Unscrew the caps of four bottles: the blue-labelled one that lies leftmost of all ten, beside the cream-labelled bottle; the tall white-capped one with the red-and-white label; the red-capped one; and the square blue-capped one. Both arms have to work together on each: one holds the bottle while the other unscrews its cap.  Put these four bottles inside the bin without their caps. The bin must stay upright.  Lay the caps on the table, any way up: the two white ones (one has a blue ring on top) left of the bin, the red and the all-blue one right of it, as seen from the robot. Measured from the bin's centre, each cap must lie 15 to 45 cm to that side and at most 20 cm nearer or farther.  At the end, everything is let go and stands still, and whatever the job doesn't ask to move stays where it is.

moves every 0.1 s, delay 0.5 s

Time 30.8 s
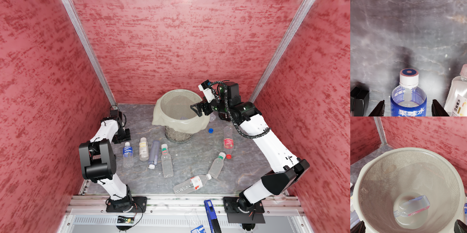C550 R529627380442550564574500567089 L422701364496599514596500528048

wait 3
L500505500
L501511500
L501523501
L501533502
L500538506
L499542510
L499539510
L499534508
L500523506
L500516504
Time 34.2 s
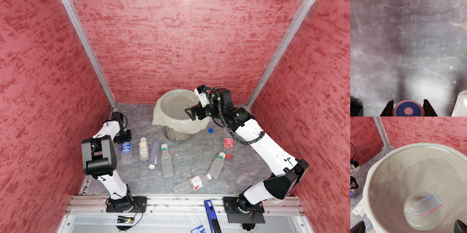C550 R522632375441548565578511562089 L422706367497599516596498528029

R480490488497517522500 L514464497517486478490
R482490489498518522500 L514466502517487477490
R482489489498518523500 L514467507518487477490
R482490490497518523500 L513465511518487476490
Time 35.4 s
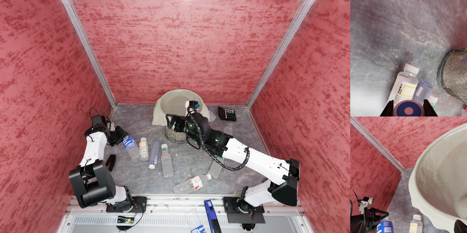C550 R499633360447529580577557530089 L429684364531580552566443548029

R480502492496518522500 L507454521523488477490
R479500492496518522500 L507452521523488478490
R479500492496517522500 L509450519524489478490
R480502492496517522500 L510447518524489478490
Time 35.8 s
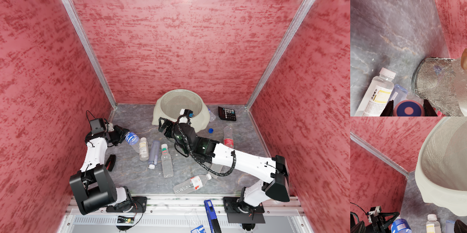C550 R491638356454526585570570516089 L432680368539564566545424548029

R482505492496517520500 L513446515524490479490
R483507492496515518500 L512446512523490481490
R488507494496513514500 L508449509521491486490
R492508495497511511500 L505451506519491488490
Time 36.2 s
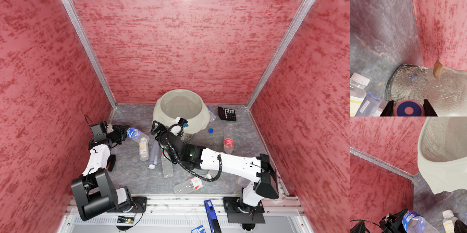C550 R484641352460523589559580505089 L433677372539549578522413543029

R494507496497510508500 L503455503518492490490
R494508496497509506500 L504459501516493491490
R494508496498508504500 L504462500515494493490
R495509496498507503500 L503464500514494494490
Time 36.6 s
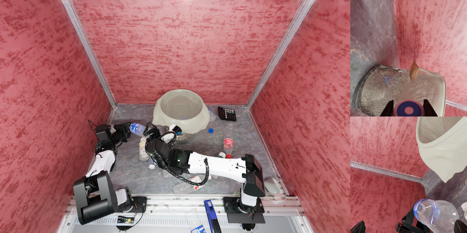C550 R475643348469519593539592494089 L437671376538528588496405531029

R495510496498506502500 L503464499514494494490
R494510495498506502500 L503466498513495494490
R495509496498505500500 L502467498512496496490
R498508497499504498500 L500470498511497498490
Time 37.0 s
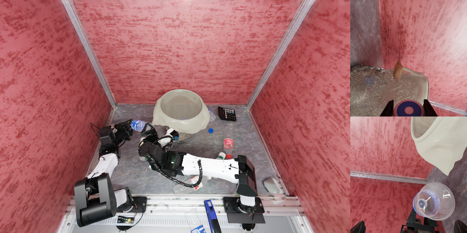C550 R472644347474518595527596489089 L440666378534516593484404523029

R500508498500503497500 L499472497510497499490
R501506499500503496500 L500475497509498500490
R501507498500502496500 L501476497509499500490
R500507498500502496500 L501476497509500501490
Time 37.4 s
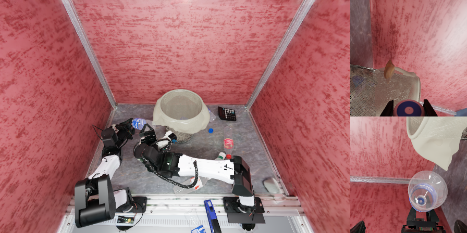C550 R470645347476518595521597486089 L441664378531510594477404518029

R500506498500501496500 L501479497507500501490
R499504499500501497500 L501486498505500501490
L500493499
L500498501
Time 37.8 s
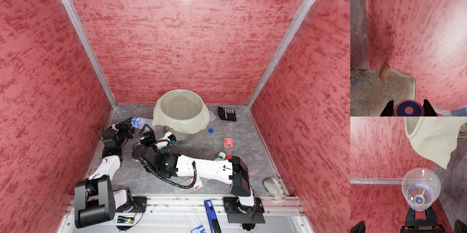C550 R470645346478519596519597485089 L441662378529507595474405515029

hold
hold
hold
hold
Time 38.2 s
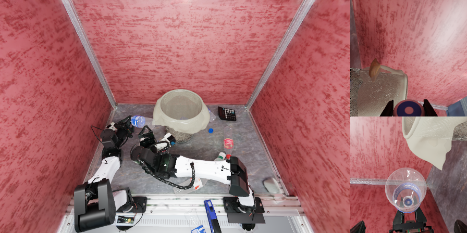C550 R470647346480520596522596485089 L441656377529501596475403508029

hold
R499499504
R498499507
R496500516
R493501524
R492504532
R492505537
R492506535
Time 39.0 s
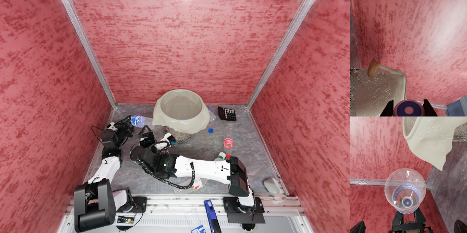C550 R470647346480519596522596485089 L441656377529500596475403507029

R490505532500497499500
R490504525500496500500
R492503520500497500500
R494501512500497500460
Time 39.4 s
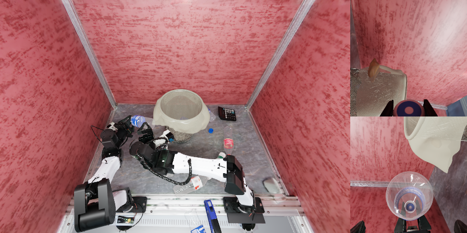C550 R468647352481519596521597485089 L441656377529500596475403508029

R495499508500497500460
R496499505500497500460
R497500505500498500460
R497500505500498500460
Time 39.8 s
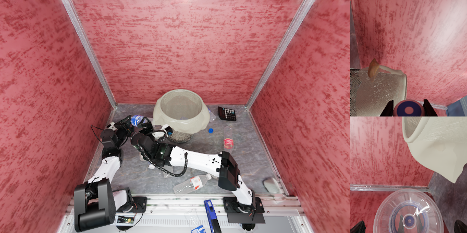C550 R466649360482520596522596484089 L441656377529500596475403508029

R497500505500498500460
R497500504503497499490 L501502500495501502490
R498500503506497497490 L501502499491503504490
R498500502511496495490 L502504498484505508490
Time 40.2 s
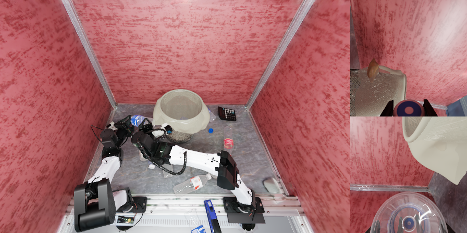C550 R466649362481520596522596484057 L441656377529500596475403507029

R499499500515495493490 L504505495480508510490
R500495498517494490490 L507504493477510511490
R500493496518493488490 L508503491476510511490
R500494495519493486490 L507505490475510510490
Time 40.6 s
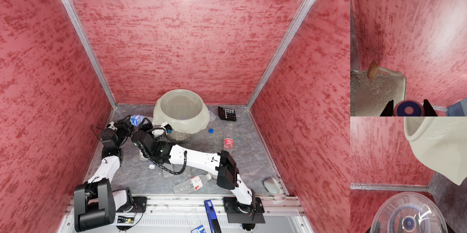C550 R465649363480519596523596486057 L440656378528502596476403509029

R500497496519493485490 L507509489473510510490
R499499496519493484490 L506512490473510510490
R498499496519493484490 L505512489473510512490
R497501495519494484490 L502513489474509513490
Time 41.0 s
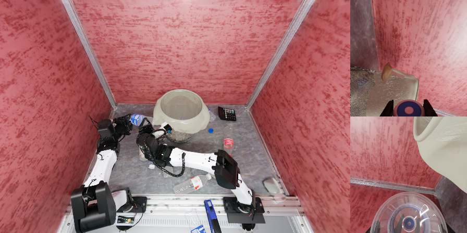C550 R465650364478508597525597497057 L440657380530520593486404525029

R496503494519494485490 L499515489473508514490
R494506494519493485490 L497517487472508514490
R494506493519493485490 L496517487472508514490
R493506493519492485490 L497516485472508514490
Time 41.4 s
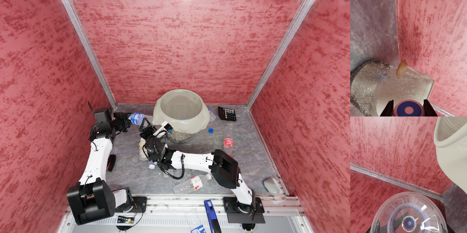C550 R466647364473490596534592519057 L441655379534548581499414551029

R492506492519492485490 L497515484471508514490
R492506491520491485490 L496515483471508514490
R491507491520491486490 L495515482470508514490
R492507489514492488490 L493516482477506510490
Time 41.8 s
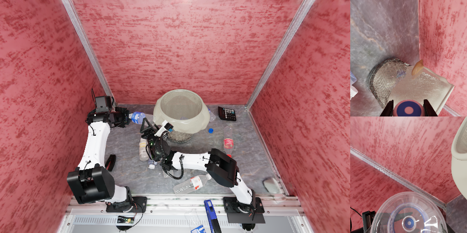C550 R466646365469478592541585534057 L440655380532567567512427567029

R493507488509493491490 L491515482483504506490
R496506488504495494490 L490513482489502503490
R498503490502496496490 L491510487492501502490
R501502492501497498490 L489509493494500501490
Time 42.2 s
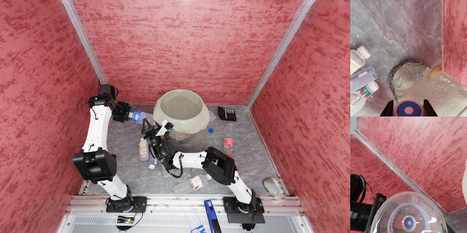C550 R467645365461464585548571552057 L439656381526586544527450582029

R502501492501498498490 L487509496495500501490
R503501492 L487509497495500501490
R503499493 L490508495495500501490
R503496493 L494508494495500500490
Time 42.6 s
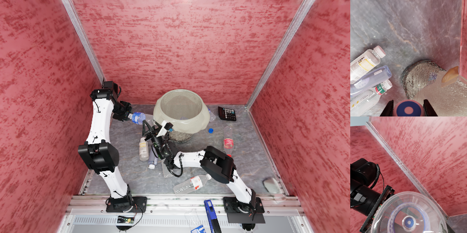C550 R466646365455460580551562560057 L439658379523592532534461586029

R502493493 L496508492495500500490
R502493493 L496508492495500500490
R502492493 L496508492495500500490
R502493493 L496508492495500500490
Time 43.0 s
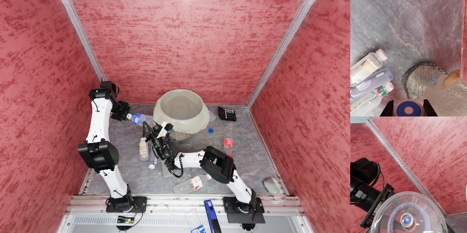C550 R466648364454460579551561560057 L436659380522592532534462586029

R502491493 L497508493495500500490
R502488494 L498507494496500500490
R502487494 L499506496497500500490
R502490496 L499504497
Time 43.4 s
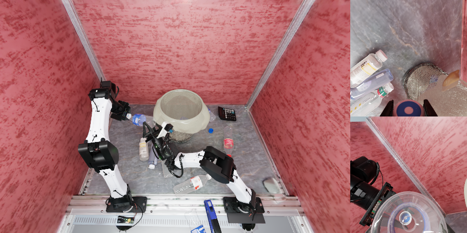C550 R466648364454461579552561560057 L436659380522592532534462586029

R501496498 L499503499
R500502500
R499504501
R499504501
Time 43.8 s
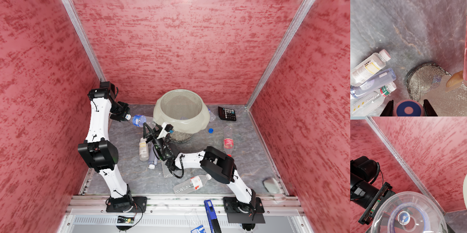C550 R466648363453461579552560561057 L435660379522593529534464587029

R499503501
R499503501
R499503501
R499503501
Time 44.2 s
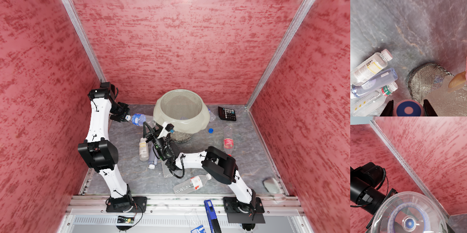C550 R467646362453459578550561562057 L435661378522593528534466587029

R499503501
R499503501
R503498503499500496490 L500502502501501502490
R506492505498501494490 L499504505502502503490
R513480510498501489490 L499509509505505506490
R520464513498502486490 L499510513508507509490
R522462515499502486490 L499507514510508509490
R525465519498503484490 L499500516513509511490
R522475520497502480490 L500494518516510512490
R519485520495502478490 L501492517516510512490
R521482521495502478490 L500493519517510513490
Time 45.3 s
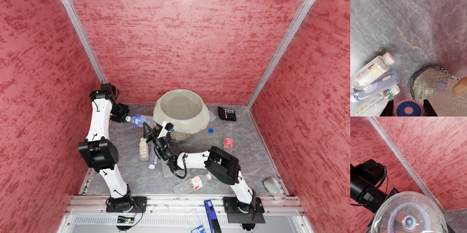C550 R468644362450465579554558561057 L434665379520594526536468587029

R523476521496502479490 L498495522518511514490
R520476518497501483490 L499493520517510512490
R523476518497501483490 L498493523518511513490
R526478519496500482490 L498493525520512514490
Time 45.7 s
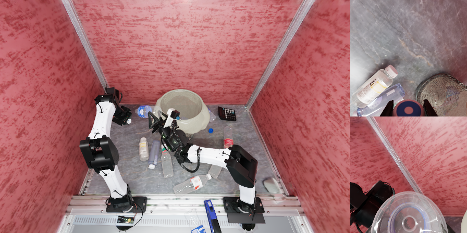C550 R475631366448469580560553560057 L432672382515595528544469584029

R530481523494500479490 L498495527521513516490
R535480525493500479490 L499495529522514517490
R536487525491499478490 L498493533523514518490
R535497523489498476490 L498492534523515518490
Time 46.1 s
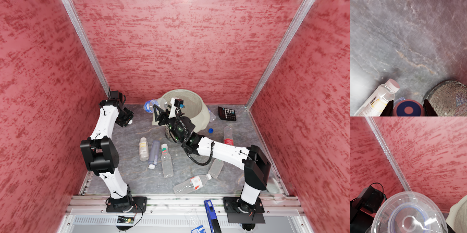C550 R482624372445483582571543556057 L432677385508594534555467577029

R532513522485496475490 L497490535524515518490
R529526521483495475490 L497489535524515518490
R522543521480494475490 L498489536524515518490
R516559521477494474490 L499488537525515518490
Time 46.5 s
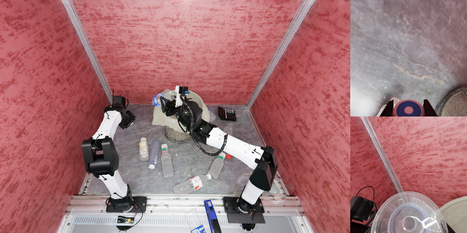C550 R490618379444497583577533554057 L431684388501591542567468567029

R511569519476494474490 L500489537525515518490
R511568515477494476490 L500493537524515518490
R511564511478494478490 L500495537523515518490
R511559510479495480490 L500498537522515518490
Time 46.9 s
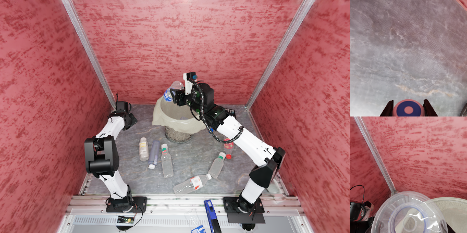C550 R502612386444514582582523552057 L429692394495585552580472553029

R509557509482496483490 L500498536522515518490
R508559508483496484490 L500496536522515518490
R506560509486497486490 L502496534522514516490
R503555513490498489490 L502496533521513514490
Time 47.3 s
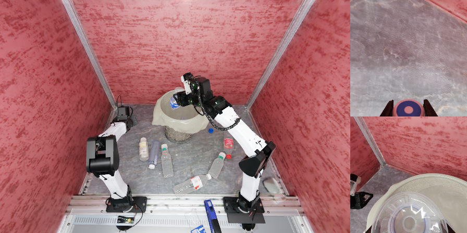C550 R506628393447546571583514553057 L427697400491574567591479535029

R502553515493500490490 L502501529518510511490
R501551517495500492490 L502504526515507507490
R501540515497501494490 L502497519513505504490
R500539517498501495490 L502497516511504502490
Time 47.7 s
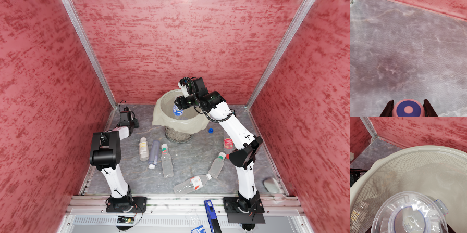C550 R507643395452565559583511555057 L427705407490564576597491520029

R500533518499501496490 L502496515511503501490
R499532519500501496490 L502499515509503501490
R500528517500501496490 L503498512508502500490
R501527516500502496490 L503494512508502500490
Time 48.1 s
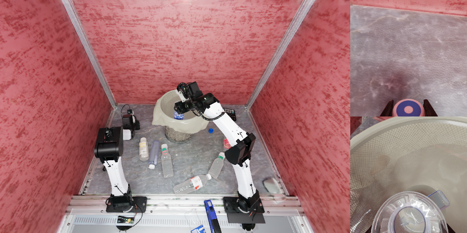C550 R507654397456573553582508556057 L426712412491557581599499512029

R502524515500502496490 L503490513509502500490
R502523515500502496490 L503491512508502500490
R503524514500502496490 L503493511507502500490
R503522514500502496490 L503495510506502500490
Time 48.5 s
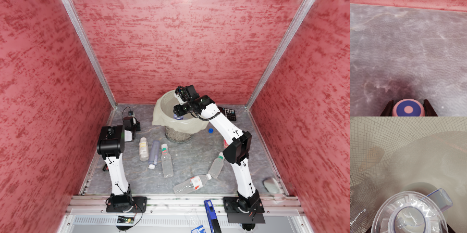C550 R506663398459576550582507557057 L426717413491555583599500511029

R503518513501502497490 L503496509506502500490
R502518513501502497490 L503498508505502500490
R502519513501502497490 L504501507504502500490
R502519512501502497490 L504501506503502500490
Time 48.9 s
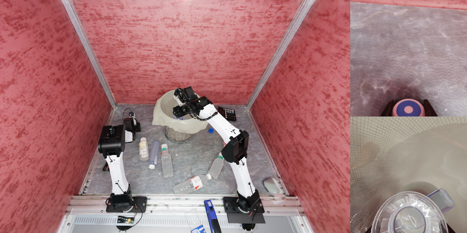C550 R505667399460577549582507557057 L426719414491554584599500511029

R503518511500501497490 L504501505503502499490
R503516510500501497490 L504501505
R503514510500501497521 L504501504502502499515
R503513510501502498521 L504501504501502499515
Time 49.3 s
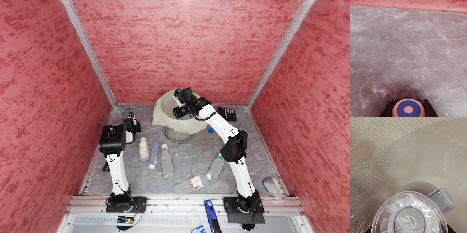C550 R505670400461578549582506556057 L426719415491551585599500511029

R503511510501502498519 L504501504501502499514
R503508509 L503499503
R503508506 L503499503
R503504504 L502500502
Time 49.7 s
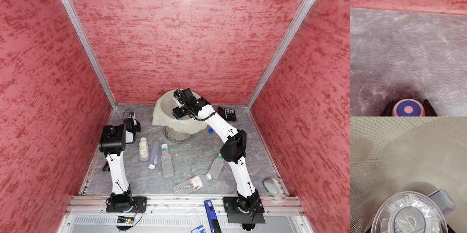C550 R505672401462579549582505557058 L426719416490550586599500511030

R502498503 L502499502
R501497501
R500498500
R500498499
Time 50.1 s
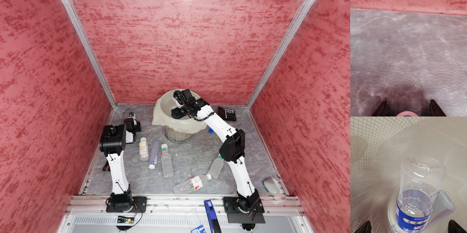C550 R505675402463579549583504556077 L426720416491549587599500510043

R500498499
R500498499
R500498499
R500498499
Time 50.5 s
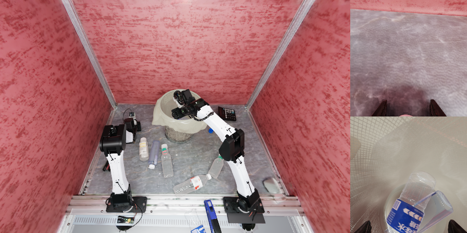C550 R506676404464579550583503555077 L426720417492549587600500509043

hold
hold
hold
hold
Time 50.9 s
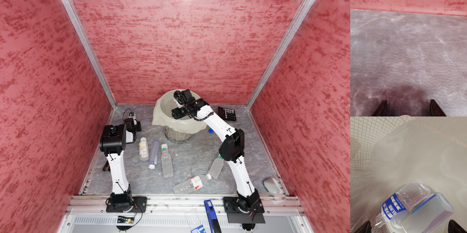C550 R506675404464579550583503555077 L427720417492549587600500509043

hold
R500496498 L500492498
R501494498 L501484496
R501489497501500501500 L502470491500501500505
R502485496 L503457487501501500505
R502483496 L504451488504501501500
R503476494502500502500 L509449485508504501500
R504470493504500503500 L515456479510507501500
R505467492504500503500 L522466471510510501500
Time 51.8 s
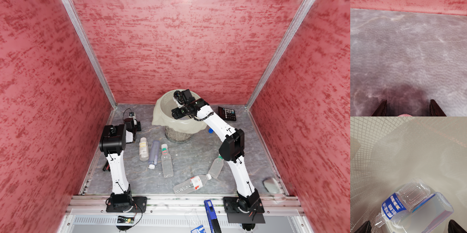C550 R506676404464579550583503555077 L427720416493550586600499509044

R506463491504500503500 L527466471513512502500
R506465491504500503500 L531462474516514502500
R506467491503500503500 L533458476518514503500
R506466491503500503500 L532457477518515503500
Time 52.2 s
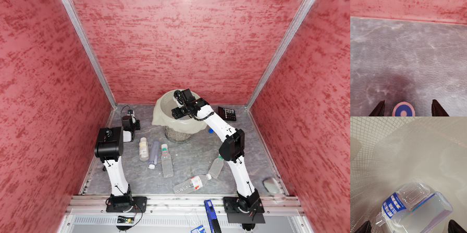C550 R506674403464579550583503555077 L428710411495551586600499507048

R506464491504500503500 L532457477518515503500
R506463491504500503500 L532460476517515504500
R507462490504500503500 L533463474516515504500
R506462490504500503500 L534465473514514504500
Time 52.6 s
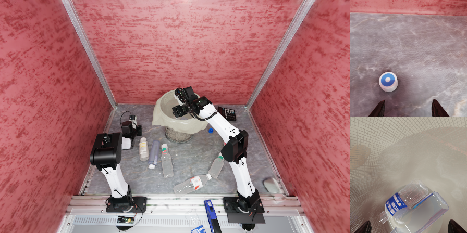C550 R507668402463577552583503555077 L436708399504550587600497497048

R507463490504500503500 L534467473513514504500
R507464490504500503500 L533469473512514505500
R507465489504500503500 L533474472510514505500
R508466489504499503500 L533479470507513506500
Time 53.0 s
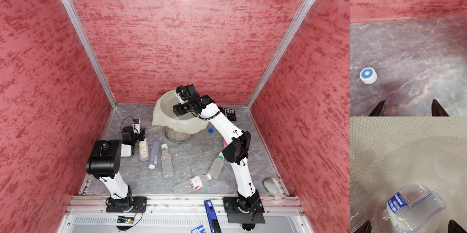C550 R508662401462575554583503555077 L445703390516543589598499482048

R509467489504499503500 L533483469505513506500
R510470488504499503500 L532487468503512507500
R510473488504499503500 L531491468501512507500
R510477487504498503500 L530495468500511508500
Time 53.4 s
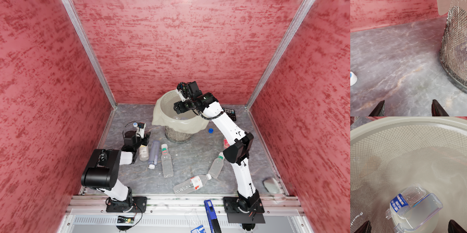C550 R509655399460573556583503555077 L456698380528539588595503468048

R509480489504497503500 L529498469499510508500
R507482491505497504500 L527500469497508509500
R506482492505497504500 L526501470496508510500
R506482491506497504500 L526500471496507510500
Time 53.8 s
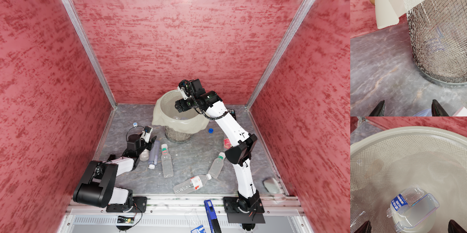C550 R510650398459571558583503555077 L466694372538538584589508456048

R505479492506497505500 L526497474497506510500
R506479491506497505500 L528493478497506510500
R506479492506497505500 L528491480497505509500
R506481491506496504500 L528491481497504509500
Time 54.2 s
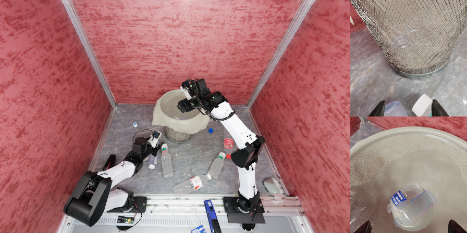C550 R514646394458570558582502556077 L480694360549545575580511440048

R505481491506496504500 L527494480496503509500
R505481491506496504500 L528497480494503510500
R505481491506496504500 L528499481493502510500
R506482491505497504500 L528499481492501510500
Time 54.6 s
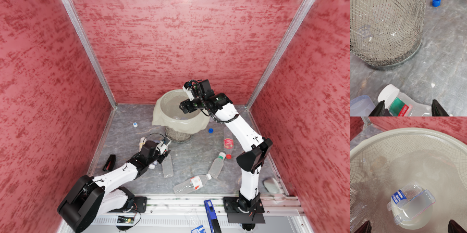C550 R516643392456567559581502558077 L491696349553557563570514430048

R506482490505497504500 L529499481492501510500
R506483490505497504500 L529499481492501511500
R506483490505496504500 L530499481492501511500
R506483490506496504500 L530499481491501511500
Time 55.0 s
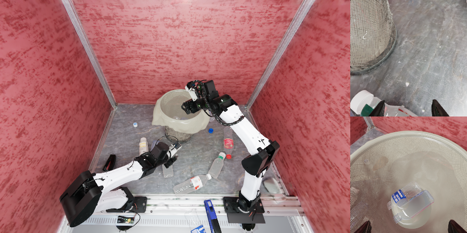C550 R519641390453564560580502560077 L503696341552567553560516421048

R506483490506496504500 L529500481491501511500
R506483490505496504500 L529500481490501512500
R505482490505496504500 L530501480490501512500
R505483490505496504514 L531501479490501512500
